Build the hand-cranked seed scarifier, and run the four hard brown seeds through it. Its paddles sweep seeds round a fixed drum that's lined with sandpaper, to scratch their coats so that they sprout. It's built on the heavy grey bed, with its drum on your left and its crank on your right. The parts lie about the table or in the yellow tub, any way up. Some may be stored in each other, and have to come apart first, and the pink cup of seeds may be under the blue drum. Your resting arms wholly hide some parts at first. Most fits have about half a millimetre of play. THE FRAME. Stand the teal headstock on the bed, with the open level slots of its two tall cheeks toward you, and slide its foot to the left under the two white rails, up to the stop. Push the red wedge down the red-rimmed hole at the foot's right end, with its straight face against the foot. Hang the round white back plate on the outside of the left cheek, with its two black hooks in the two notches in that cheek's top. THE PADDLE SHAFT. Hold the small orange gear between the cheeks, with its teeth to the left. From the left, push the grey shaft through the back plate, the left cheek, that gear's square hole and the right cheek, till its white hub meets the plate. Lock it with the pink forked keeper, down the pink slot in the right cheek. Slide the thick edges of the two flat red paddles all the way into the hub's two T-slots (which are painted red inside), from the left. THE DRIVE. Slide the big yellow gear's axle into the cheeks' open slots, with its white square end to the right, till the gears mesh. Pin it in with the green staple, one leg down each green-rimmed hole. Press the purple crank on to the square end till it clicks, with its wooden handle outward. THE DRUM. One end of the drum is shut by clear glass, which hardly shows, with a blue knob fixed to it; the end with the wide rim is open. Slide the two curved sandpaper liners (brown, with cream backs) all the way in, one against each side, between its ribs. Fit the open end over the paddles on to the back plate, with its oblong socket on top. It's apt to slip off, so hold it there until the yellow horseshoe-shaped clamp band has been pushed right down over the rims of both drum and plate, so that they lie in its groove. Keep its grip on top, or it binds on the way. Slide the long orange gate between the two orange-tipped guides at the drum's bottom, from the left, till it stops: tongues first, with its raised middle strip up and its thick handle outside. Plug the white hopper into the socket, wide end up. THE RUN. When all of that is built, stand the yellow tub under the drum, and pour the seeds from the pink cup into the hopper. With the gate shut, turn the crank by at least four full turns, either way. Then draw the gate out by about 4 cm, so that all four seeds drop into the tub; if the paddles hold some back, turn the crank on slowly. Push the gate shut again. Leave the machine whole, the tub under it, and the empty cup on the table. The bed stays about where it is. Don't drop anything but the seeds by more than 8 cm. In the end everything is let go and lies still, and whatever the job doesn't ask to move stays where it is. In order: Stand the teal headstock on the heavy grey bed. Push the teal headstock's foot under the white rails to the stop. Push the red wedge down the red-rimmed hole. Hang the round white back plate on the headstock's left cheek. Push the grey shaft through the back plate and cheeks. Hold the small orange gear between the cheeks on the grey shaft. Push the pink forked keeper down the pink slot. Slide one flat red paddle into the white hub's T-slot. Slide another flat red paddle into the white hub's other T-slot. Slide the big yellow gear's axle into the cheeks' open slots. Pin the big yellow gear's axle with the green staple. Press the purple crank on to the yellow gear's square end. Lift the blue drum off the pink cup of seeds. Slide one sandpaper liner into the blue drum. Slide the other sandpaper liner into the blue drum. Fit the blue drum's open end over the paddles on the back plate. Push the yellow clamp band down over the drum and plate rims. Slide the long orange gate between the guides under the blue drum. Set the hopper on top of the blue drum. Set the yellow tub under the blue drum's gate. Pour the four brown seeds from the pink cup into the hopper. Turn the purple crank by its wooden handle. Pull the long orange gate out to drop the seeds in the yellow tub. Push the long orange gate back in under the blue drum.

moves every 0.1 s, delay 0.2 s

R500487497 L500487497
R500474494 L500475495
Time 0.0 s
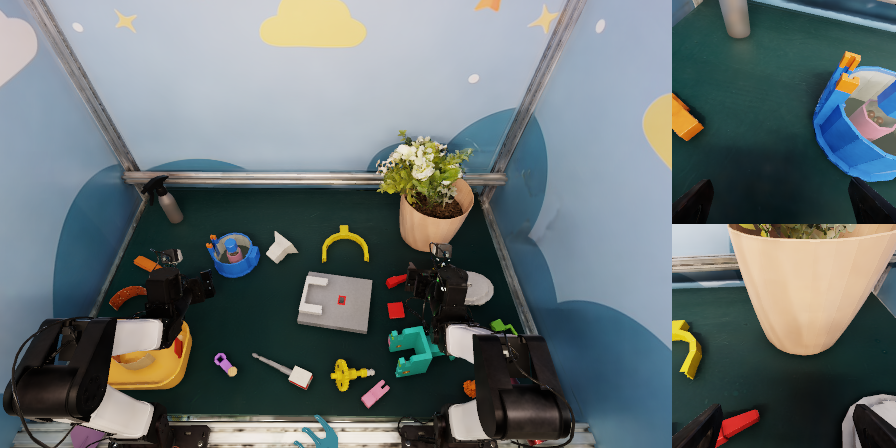C551 R564701378502539592600503496096 L405712374488553584598490520097

R499452490 L501455491
R498435490 L502441489
R495435482495498501491 L505439481494503500495
R492446473486497502491 L507447472487504501495
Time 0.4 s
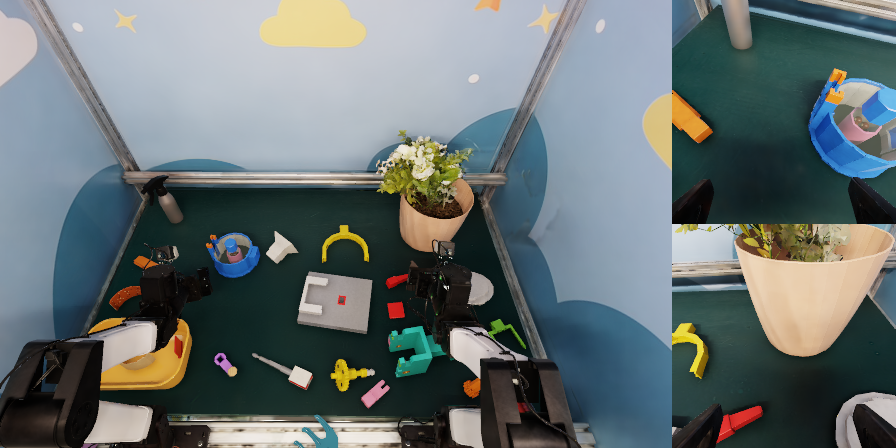C551 R564696375502540592600502497096 L405706373488552585598490520097

R488469465477496502470 L510465464479507501469
R486488461472496503475 L513481458474509502472
R486506465473496503486 L513499461474509502485
R487508463472497502480 L515499459473510503480
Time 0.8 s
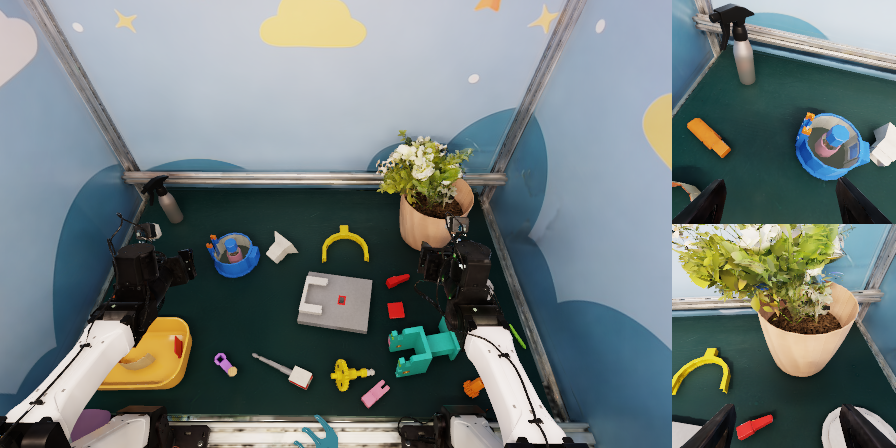C551 R562668371501540592600503498071 L405679369489551586598490518072

R487499462473497502480 L516493458474511503480
R488493469479498502489 L514489465479510502489
R489490468479498501480 L514485463479510502479
R488494464477498500480 L514488459476510502480
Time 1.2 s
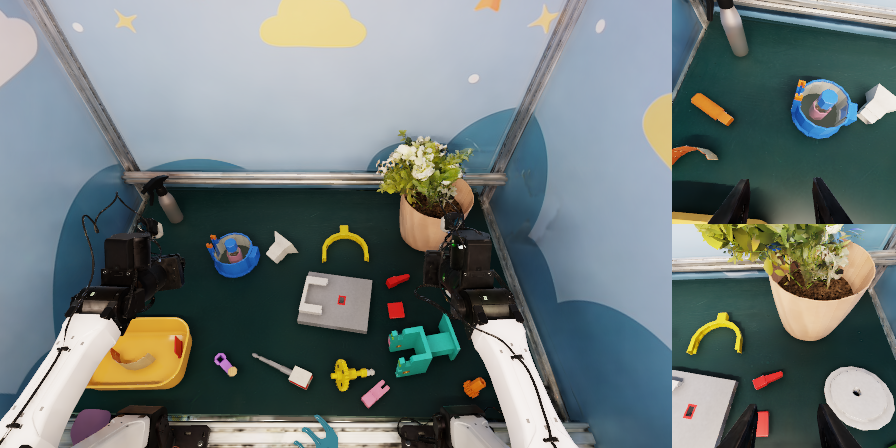C551 R559666362497560580600504501045 L409674360494567574599495512045

R490495469480498500489 L513490464479509502490
R490491466479499499500 L513487462479510502500
R492491464478500499500 L513489459477510503500
R492490468480500498500 L512489463479510502500
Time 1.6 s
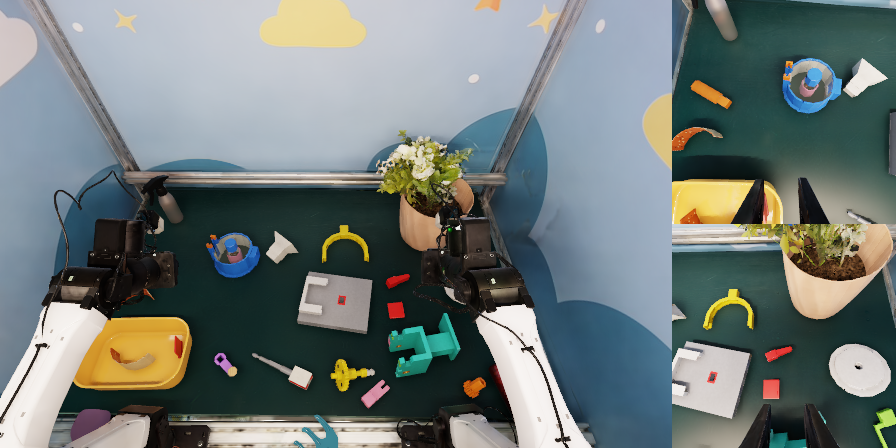C551 R555662355494573568600504504026 L412666353498577564600498505025

R495491468482500498500 L510489465481509502500
R497495468483501497500 L508493465482508502500
R498494471484501497500 L508492468483507502500
R498494475487501497500 L508493471485507501500
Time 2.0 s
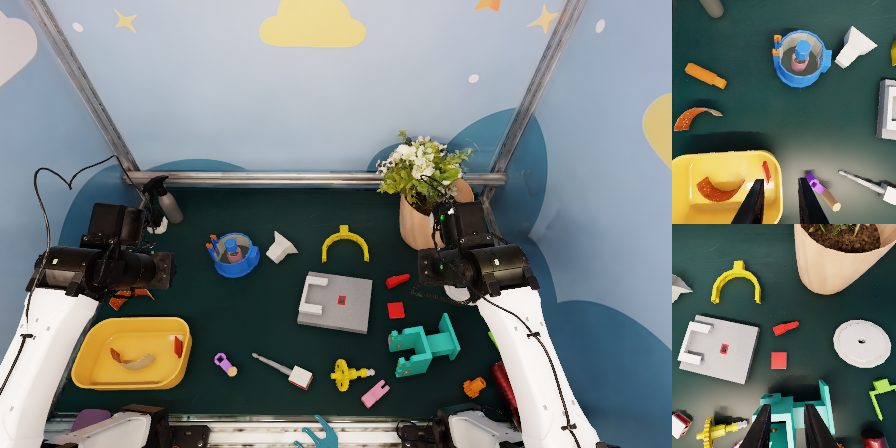C551 R551657349493584555600504506026 L415660346501586551600500497025

R500495479489501497500 L506495475488505501500
R501497482491501497500 L505497477489505501500
R501496484492501497500 L504497480490504501500
R500495486493501497500 L504496483491504500500
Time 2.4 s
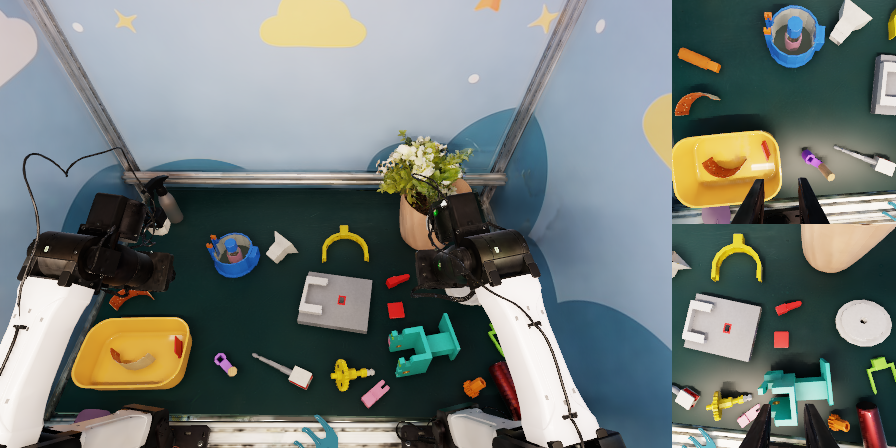C551 R550655343494589545600503507026 L417656341502591542600501493025

R500495487494501498500 L504496483492504500500
R500495487494501498500 L505495483492504500500
R501495488495502498500 L504496484493504500500
R501496491496501498500 L503497487494503500500
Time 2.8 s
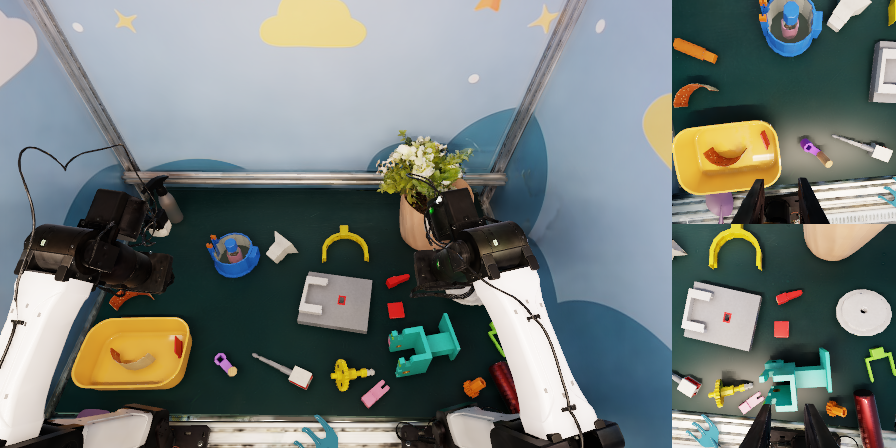C551 R549654341495592540600502507026 L418655338502592538600501491025

R502498493498502498500 L502500489495503500500
R502499494 L502501491495503500500
R502498495 L502500492496503500500
R502498495 L502500492497502500500
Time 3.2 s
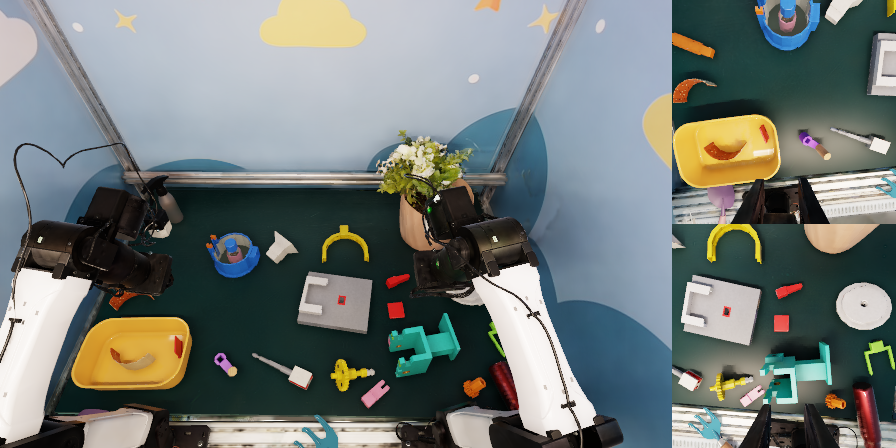C551 R549653339496593537600502507026 L418654337503594535599501490025

R502498496 L502500493
R501498498 L502500495
R501498499 L501499497
hold
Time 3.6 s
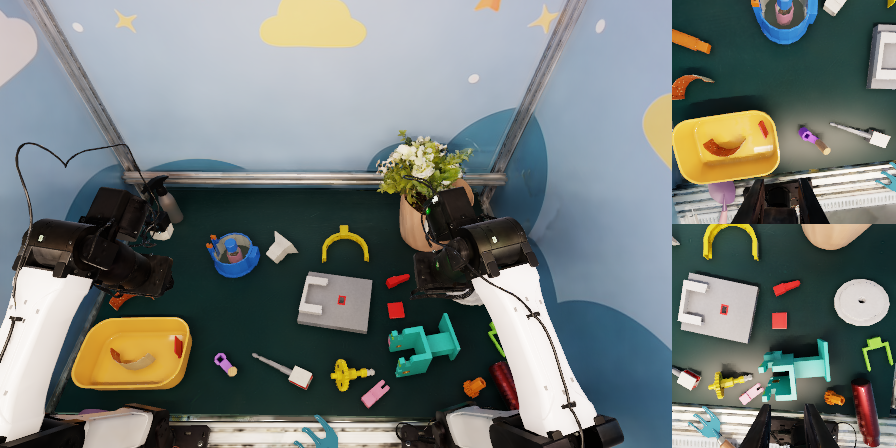C551 R549653338498593536600500506026 L419654335503595532599501488025

hold
hold
hold
R500503496500496498511
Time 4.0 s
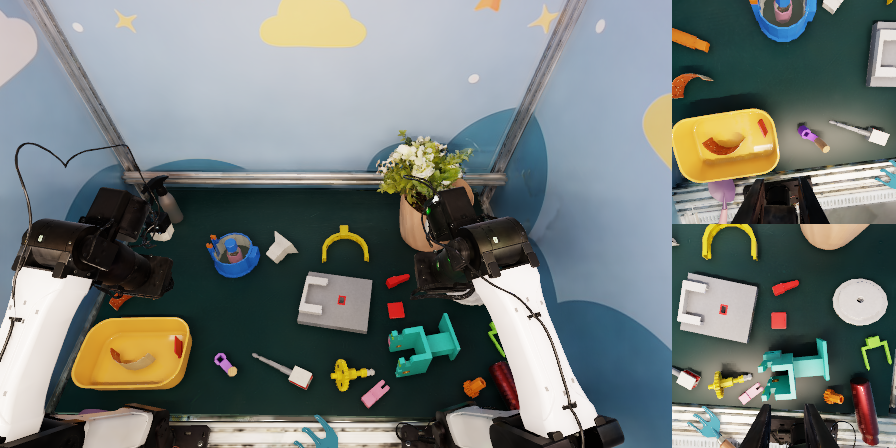C551 R549653338498593536600500505026 L419654335503595532599501488025

R500506493500492495511
R501512487501486491525
R501516483501482489519
R502517482502480487530
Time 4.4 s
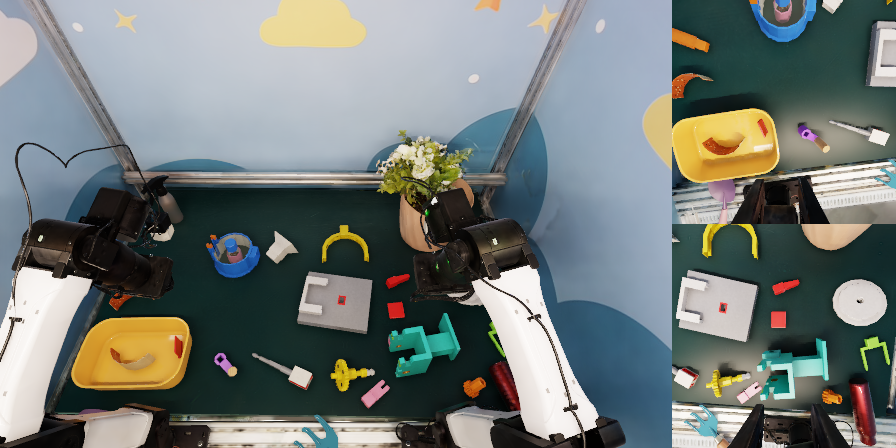C551 R549653338498593536600499507036 L419654335503595532599501487025

R502516484504478486520
R503517486504478485530
R503518487504478485520
R503517488505478485512
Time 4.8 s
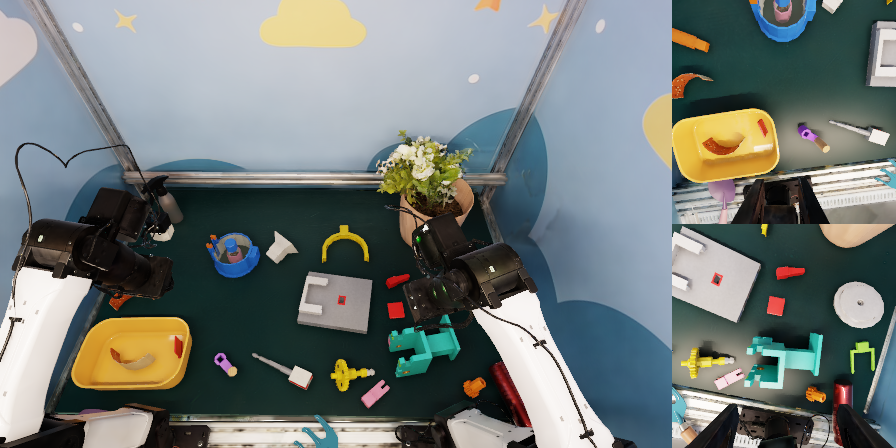C551 R549659330502593537595487528077 L419654334503595532599501487025

R503517487505478485500
R503517488504479485500
R502518489503479485500
R501520493501480484500
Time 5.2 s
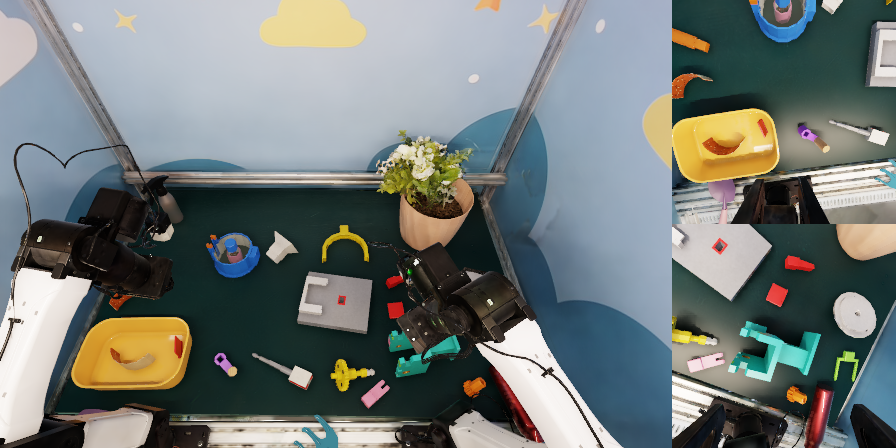C551 R549664323506591541583473548093 L419654334503595532599501487025

R501522495499480483500
R500522499496482483500
R499523501494482482500
R498523503491483482500
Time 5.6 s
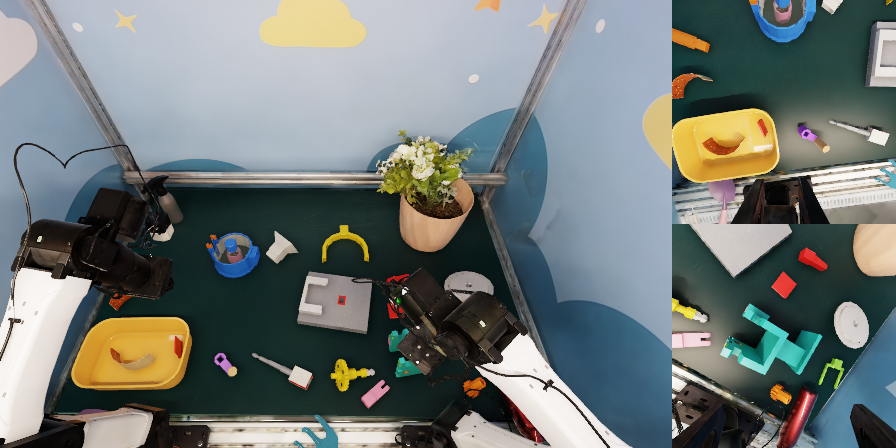C551 R549669320509590543569463563093 L419654334503595532599501487025

R497525504489483482500
R497526505488483482500
R497526504487483483500
R497525502487483483500
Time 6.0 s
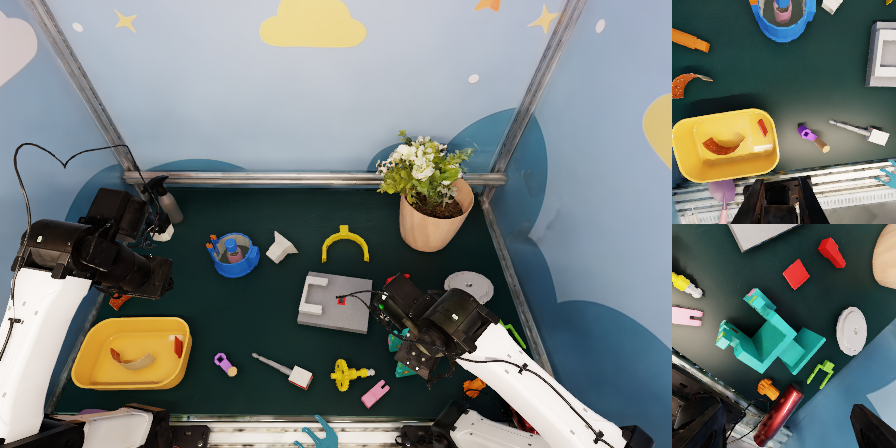C551 R548676320519591537549459577093 L419654334503595532599501487025

R497525502487482483500
R498527501485482483500
R499526501485482484500
R500526500484482484500
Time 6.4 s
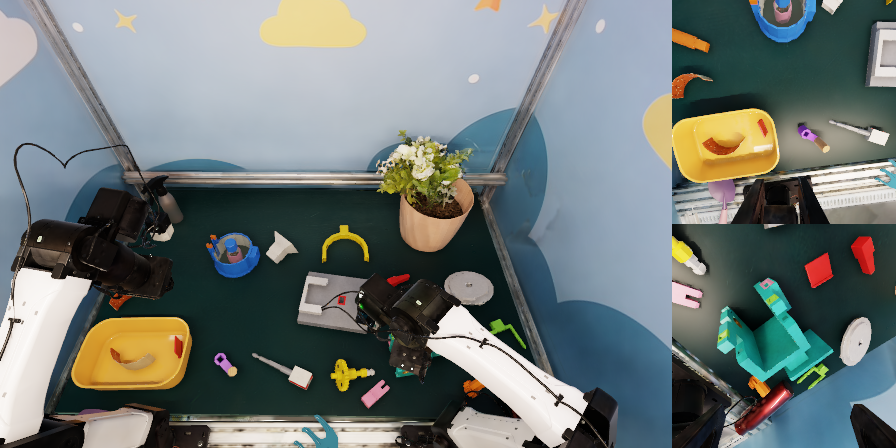C551 R546681321527592530532463587093 L419654334503595532599501487025

R500526499484482484500
R500526499483482484500
R501524499483483485500
R502518498486487488500
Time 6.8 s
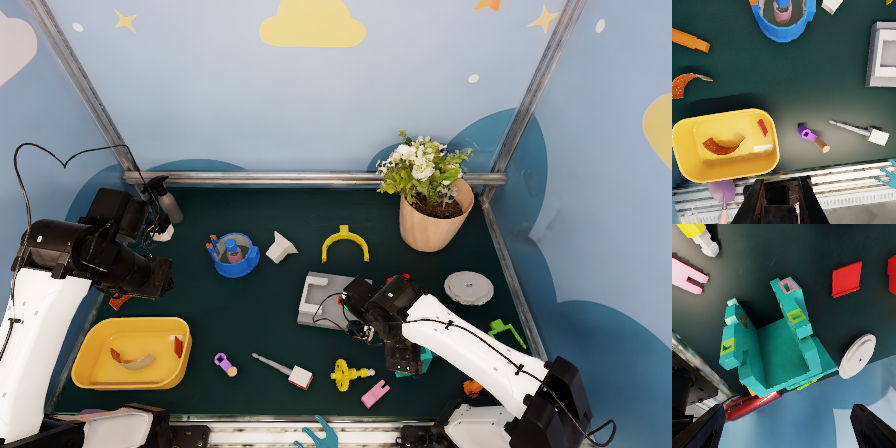C551 R544689323536591521511473596093 L419654334503595532599501487025

R503516496488488489500
R504514495489490490500
R505514495489490490500
R506514495488491490500
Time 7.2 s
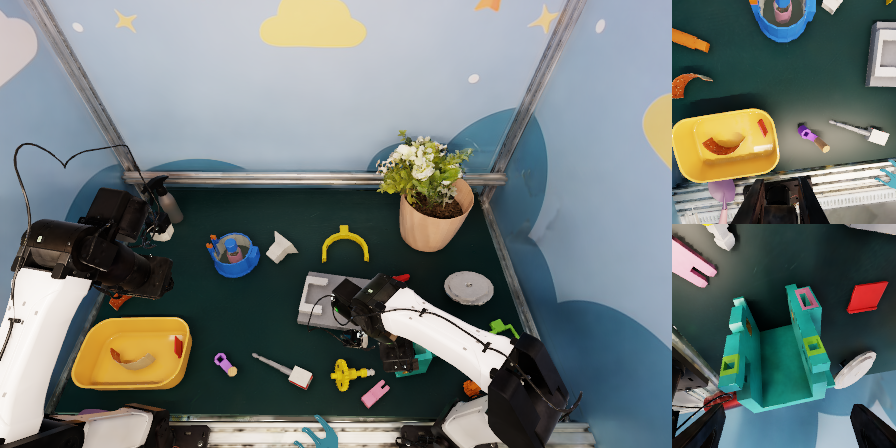C551 R542694324543589516497484599093 L419654334503595532599501487025

R506510495491493492500
R506510494490493492500
R506510494490493492500
R506510494490493492500
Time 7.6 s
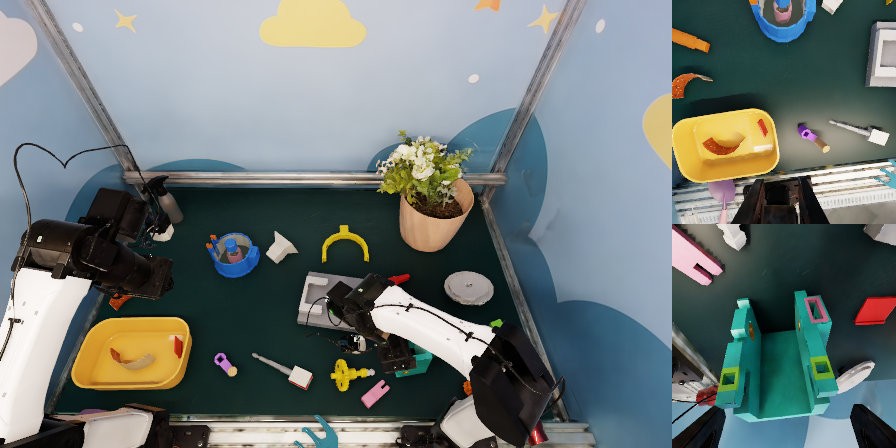C551 R542697324546588513491490599093 L419654334503595532599501487025

R506508494492495493500
R507505494494496494500
R508503494495497495500
R508503494495497495500
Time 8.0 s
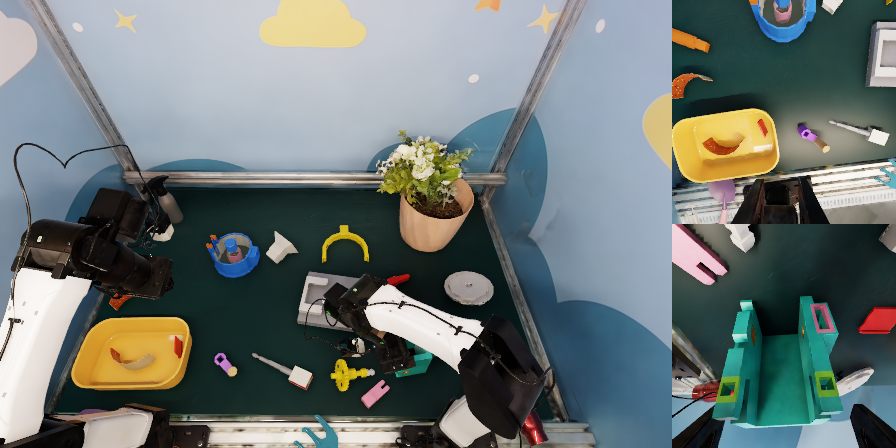C551 R541699325549587511487495599093 L419654334503595532599501487025

R508503493495497495500
R508503493495498495500
R507503493495498495500
R506502494496499496500
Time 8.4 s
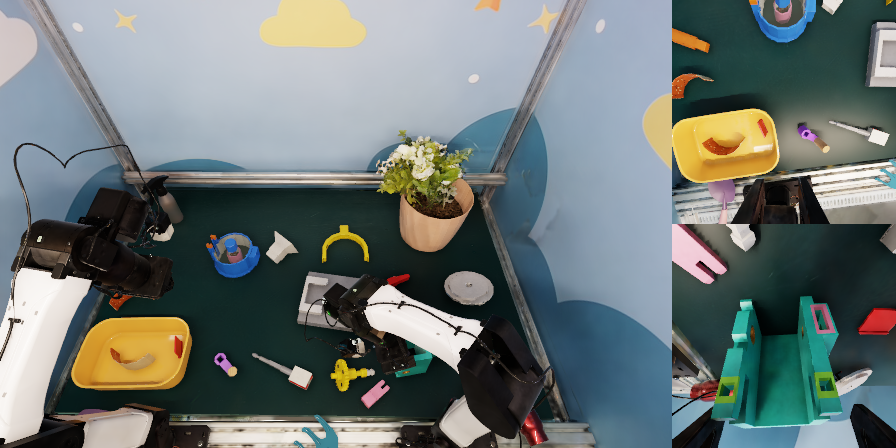C551 R541699325549587512485495599093 L419654334503595532599501487025

R505500496497499497500
R504499497
R502499498
hold
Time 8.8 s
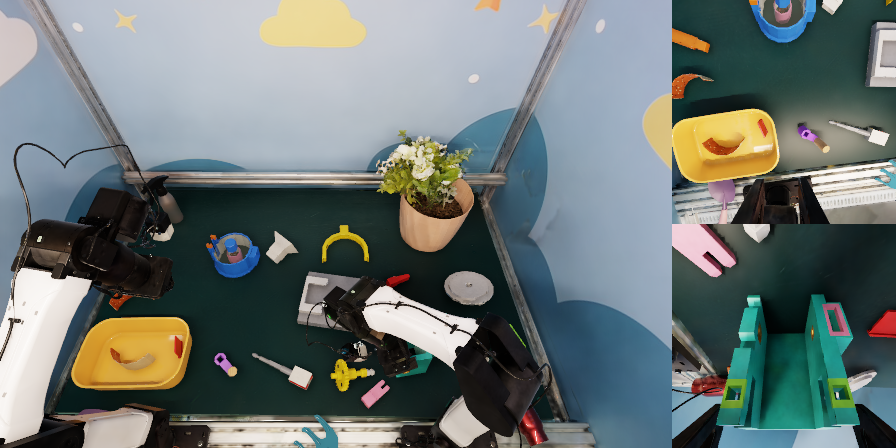C551 R542700323551585510484499599093 L419654334503595532599501487025

hold
hold
hold
R505507502
